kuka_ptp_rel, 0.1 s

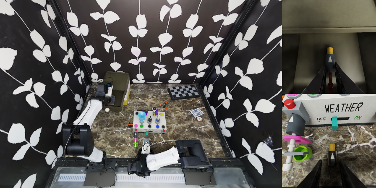R joints 96 116 66 -44 45 99, 92 29 26, 70 0 -71, -4 -100 -4, 43. L joints -2 88 67 -32 3 4, 408 286 173, 61 -7 -79, -11 -99 0, 22. Camera -118 68 886, 63 -1 -77, 0 -100 1

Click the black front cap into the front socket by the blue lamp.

R: PTP_REL {A1 0.06, A2 -0.03, A3 -0.03, A4 0.07, A5 0.00, A6 0.07}
R: GRIP(44.3)
L: GRIP(11.4)
